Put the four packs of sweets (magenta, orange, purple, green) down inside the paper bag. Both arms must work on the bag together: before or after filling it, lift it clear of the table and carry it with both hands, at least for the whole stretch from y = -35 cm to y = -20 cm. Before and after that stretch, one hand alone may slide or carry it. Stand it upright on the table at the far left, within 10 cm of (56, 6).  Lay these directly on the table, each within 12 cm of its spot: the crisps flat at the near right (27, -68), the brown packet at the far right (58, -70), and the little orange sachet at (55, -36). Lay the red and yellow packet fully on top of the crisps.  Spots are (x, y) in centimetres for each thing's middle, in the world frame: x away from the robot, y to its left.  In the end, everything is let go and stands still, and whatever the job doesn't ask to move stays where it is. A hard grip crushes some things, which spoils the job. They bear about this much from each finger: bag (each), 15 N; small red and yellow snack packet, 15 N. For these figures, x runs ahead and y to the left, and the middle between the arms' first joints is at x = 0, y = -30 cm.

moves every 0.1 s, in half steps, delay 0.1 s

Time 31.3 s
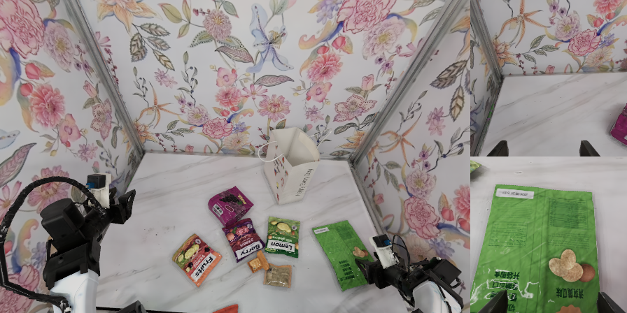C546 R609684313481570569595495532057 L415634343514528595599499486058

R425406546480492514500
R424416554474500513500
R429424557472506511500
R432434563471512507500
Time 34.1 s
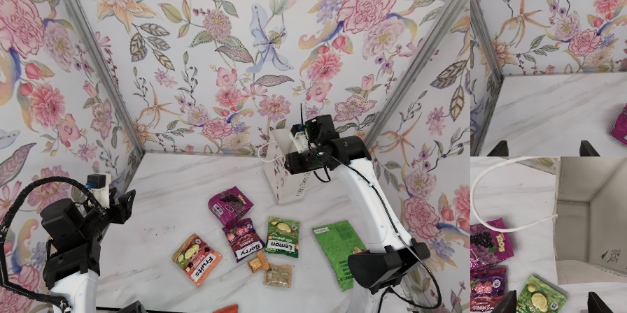C546 R548635371482582555596502529057 L415634343514528595599499486058

R488504524504510497500
R490504522503510495500
R490502524503508495500
R490504524505508495500
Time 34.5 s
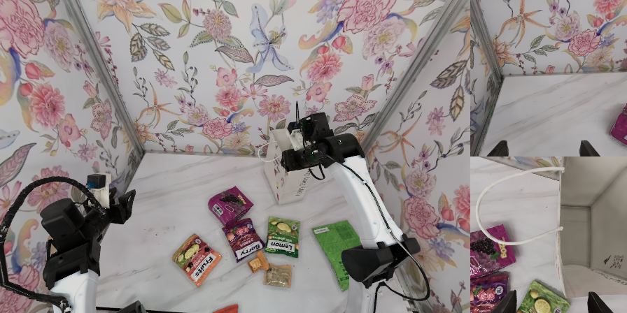C546 R546634373482581556596502528057 L415634343514528595599499486058

R490506522504508497500
R491508520504508497500
R496506521504508497500
R499506518503508495500
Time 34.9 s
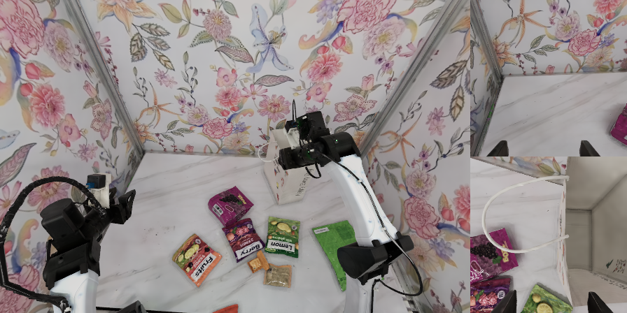C546 R544634374482581556596502527057 L415634343514528595599499486058

R501504518503508495500
R502504514503506495500
R502508512501506496500
R502508512501506496500
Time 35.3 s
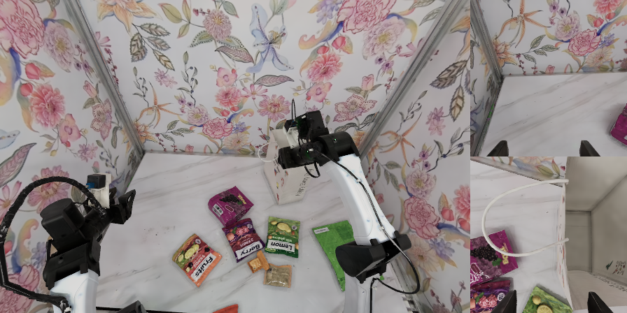C546 R544634375483580557596501526057 L415634343514528595599499486058

R500508512502504498500
R500506510
R501498508
R499496506
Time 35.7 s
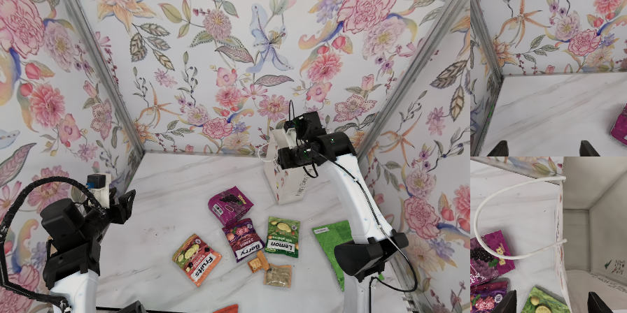C546 R545635376486581557597500525057 L415634343514528595599499486058

R499498504
hold
hold
hold
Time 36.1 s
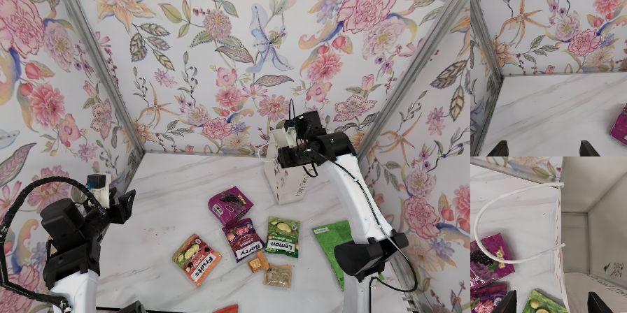C546 R544635377485580559597500525057 L415634343514528595599499486058

hold
hold
R499498496
R499496496
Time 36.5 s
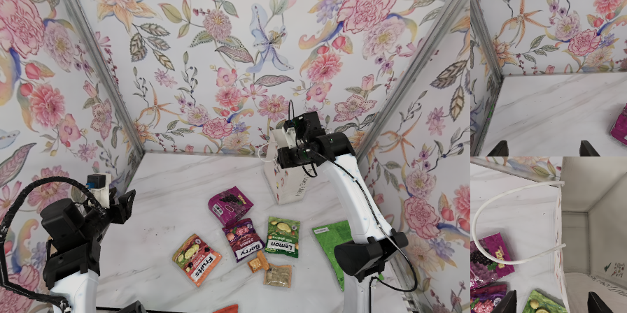C546 R544636377486580558597500525057 L415634343514528595599499486058

R502494498
R500494498
R500494498
R503510508
R505526515
R505532519
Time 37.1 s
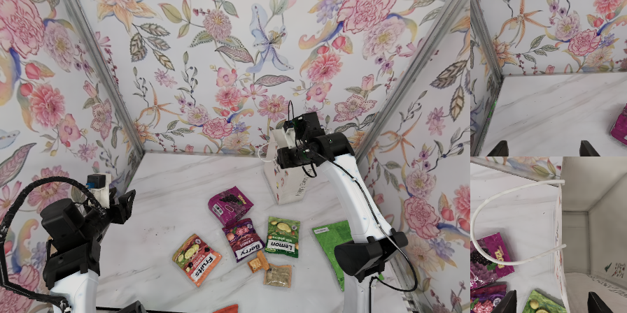C546 R544639377486581557597500525057 L415634343514528595599499486058

R503520520
R502502520509500503500
R503498518511500502500
R504492511509500503500
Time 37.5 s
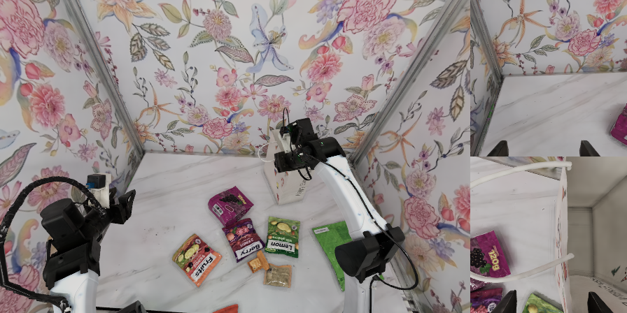C546 R543645380486582556597500525057 L415634343514528595599499486058

R505494507506500501500
R505494507
R505500507
R505504507
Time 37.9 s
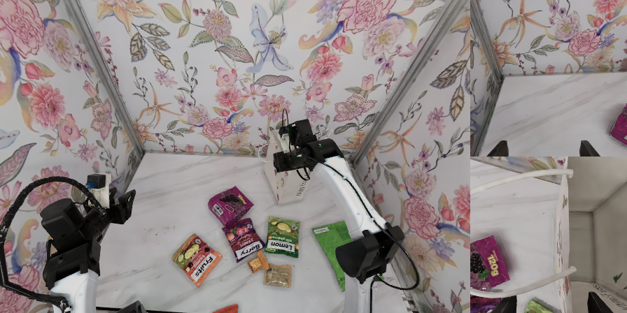C546 R543646382486581557597500525057 L415634343514528595599499486058

R507504505
R509502503502500500460
R508502499500500500460
R510496498500500500466
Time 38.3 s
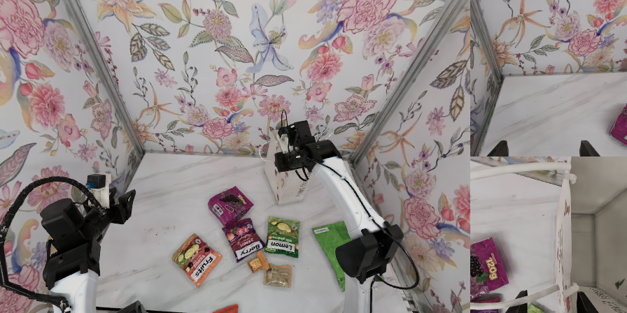C546 R543647382486580558597499525018 L415634343514528595599499486058

R510492498502500500488
R508492499
R508492497
R508492497
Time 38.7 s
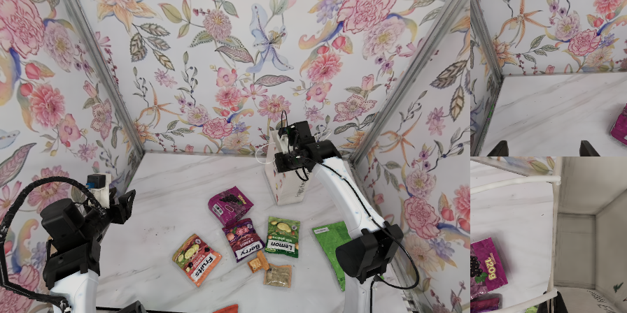C546 R543647383486580558597499525003 L415634343514528595599499486058

R506492497
R504492497
R502492498
R500492498
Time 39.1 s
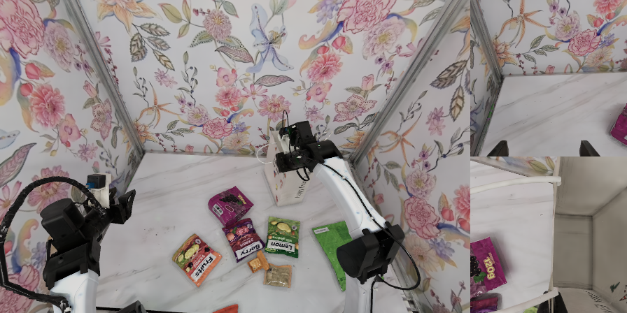C546 R544647382486580558597499525003 L415634343514528595599499486058

R500494498
hold
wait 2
R497486492504492497500 L512498500499504504500
R494474487507482495500 L526494499499510508500
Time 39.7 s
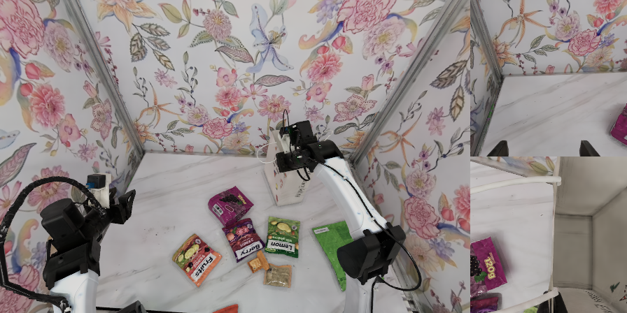C546 R544646382486580558597499525003 L415634343514528595599499486058

R493462481509474492500 L544488498499518514500
R492458479511470492500 L559480498499524518500
R494462479510468490500 L568474494500528522500
R495464481510466490500 L574476493498530525500
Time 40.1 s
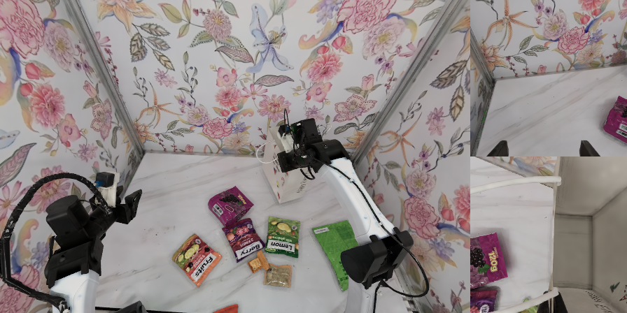C546 R543640379481577560593494537003 L424631343523529593597506475058

R497466480510466488500 L579480490497532527500
R497466480510464488500 L581484490497534529500
R494466477512464490500 L583486487495534529500
R493464471513464492500 L583488487495534529500
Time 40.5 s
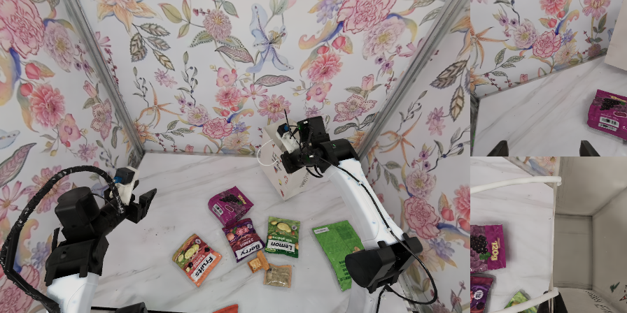C546 R543636376475576560585487551003 L438626341537531588588519457058

R492472475511474494500 L555496490494522523500
R490484469509474492500 L553500491494522523500
R490496465506472491500 L559500488494526525500
R488504476505476493500 L551496491496522521500
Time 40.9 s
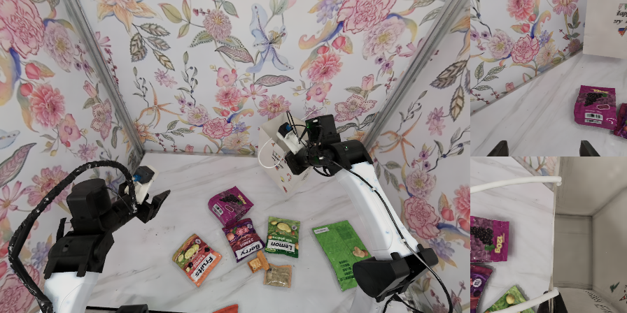C546 R543630370470574561577481561003 L449623340546537581578527443058

R486498468509472492500 L557492488498524523500
R484496456511466492500 L563496487496526525500
R484496464509470494500 L554494486498524521500
R482490458513468496500 L558490484498526523500
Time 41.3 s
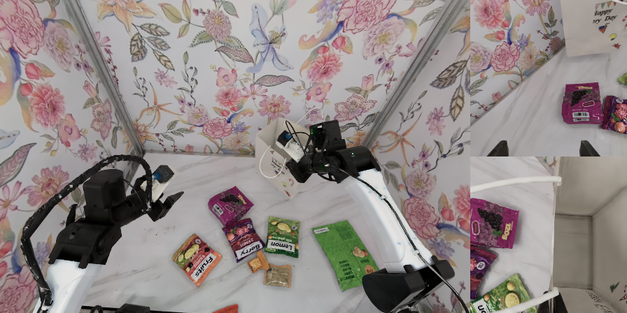C546 R543630363466574558567476570003 L461621338555542573565534432058

R480492455515464493500 L560496483496526525500
R483504460511470494500 L554498484498522523500
R482498458513468494500 L558500484498524525500
R482498454515464493500 L560502481499526527500
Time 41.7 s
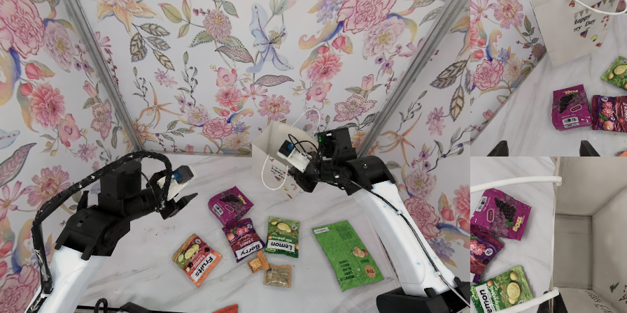C546 R543628355460572557556469577003 L470619336559547565552540424058

R482504465511470494500 L550500487498522523500
R482502458513466494500 L556502484498524523500
R484502454513462494500 L561504479498526525500
R484506464509468494500 L550502483500522520500
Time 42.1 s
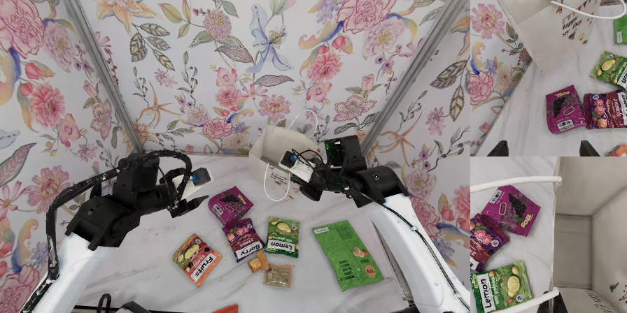C546 R542628346455570555542462582003 L480617334563553557536545418058

R485502460511466494500 L553504480500524522500
R485506452511462492500 L555508478500526524500
R490514441508458488500 L569504476503530526500
R490510441508458488500 L565508474503530526500
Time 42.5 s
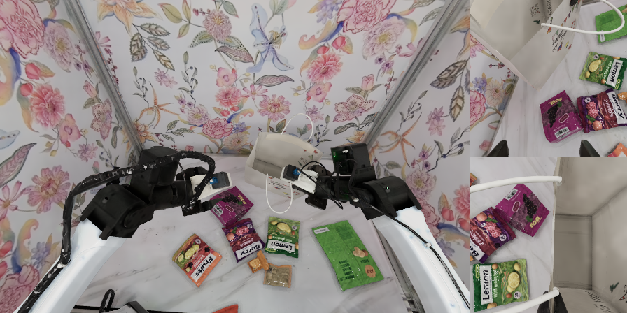C546 R542626339449568553527454585003 L491615331566558548519549415058

R490510453505464491500 L544514482500520522500
R491516459503468493500 L532514484500516520500
R492520465501470494500 L528514485499514518500
R494520467499472494500 L526512485501514516500
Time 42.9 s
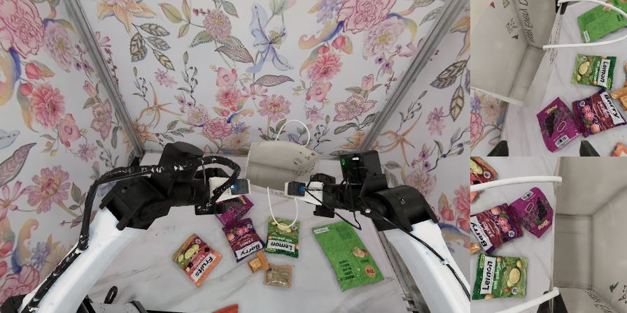C546 R542625332445567549511448585003 L499615328566562542506552415058

R493516471499476494500 L522514488500512514500
R492516479497482496500 L515514491498510513500
R492516487494488499500 L515512491500508510500
R491518494492492501500 L517512491500508510500
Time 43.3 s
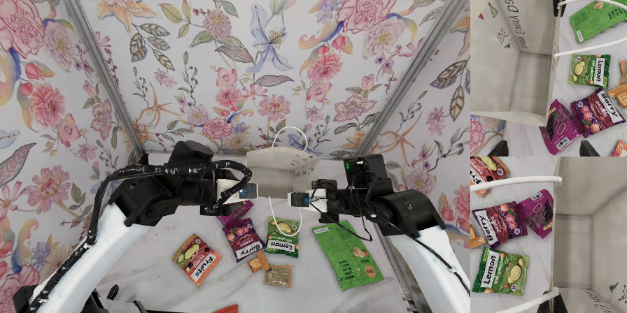C546 R542625328443568546502445583003 L501615327565564540500553415058

R491518497490494502500 L518514489500510510500
R492516499490494502500 L521512492500510510500
R492516499490496502500 L515512495497508509500
R492516501492496501500 L509512494497506509500
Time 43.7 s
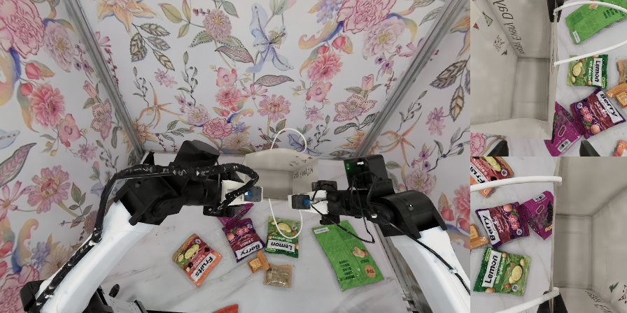C546 R542626327442568544501446584003 L504615326565566538495553416058

R495512505494498501500 L503512495497504507500
R495510505 L503512493497502505500
R498508502 L503510495
L503510495
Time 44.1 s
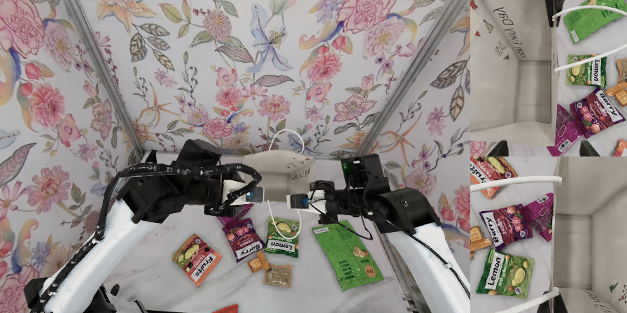C546 R541627328441569542500448585003 L504615326565566537494553416058

L504510497
L504508497
L502506500
hold
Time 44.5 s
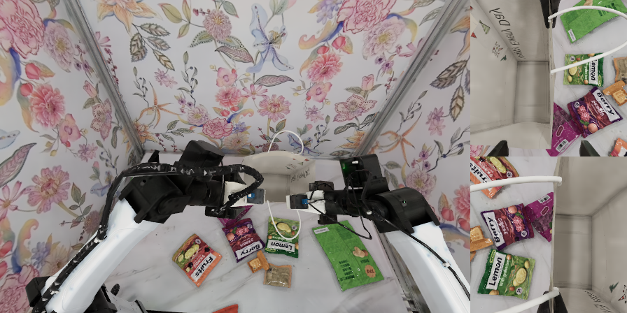C546 R541628328441569542500448586003 L505616326564568536492552415058

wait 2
L514516508
L524530512
L531538515
L529536517
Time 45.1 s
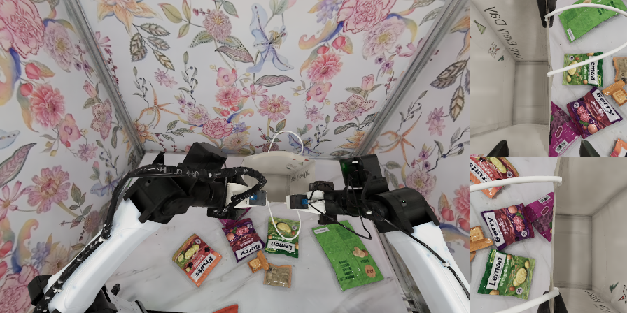C546 R541628328441569542500449586003 L507620326564569535491552415058

R498494500 L524530520
R498494500 L520528521
R498494500 L513524516
R498492498 L511526514
